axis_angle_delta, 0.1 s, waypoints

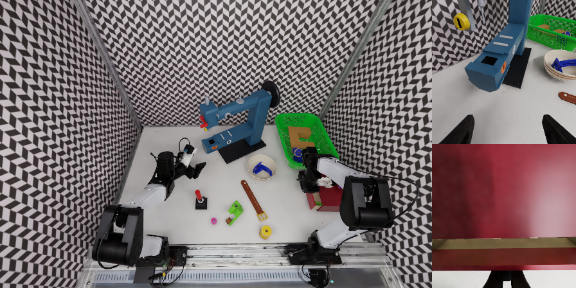R 264 -342 51, -1 -13 -99, -100 5 0, 10. L 364 164 170, 69 -63 -35, -68 -74 -1, 74. Camera -120 72 884, 63 1 -78, -1 -100 -2

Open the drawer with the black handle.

right position: 0.2 2.4 0.0; rotation: 0.37 0.31 -0.88 0.6; gripper: 0.0
left position: 0.0 0.0 0.0; rotation: 0.62 0.41 -0.66 0.4; gripper: 7.4
